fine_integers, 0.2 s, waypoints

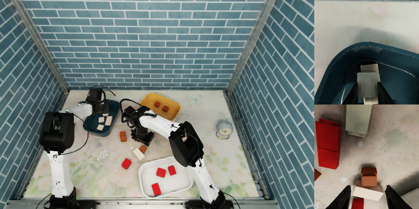R 305 5 62, 0 0 -100, -47 -88 0, 53. L 545 268 48, 61 4 -79, 6 -100 0, 30. Camera -133 -62 901, 64 -1 -77, 0 -100 1
30496,461,6203,30447,-7643,9,5330,54520,26781,4816,-29519,-884,-10012,3005

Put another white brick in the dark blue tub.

30218,475,5961,30388,-7436,-229,5376,54727,25997,5317,-29532,-681,-10257,1536
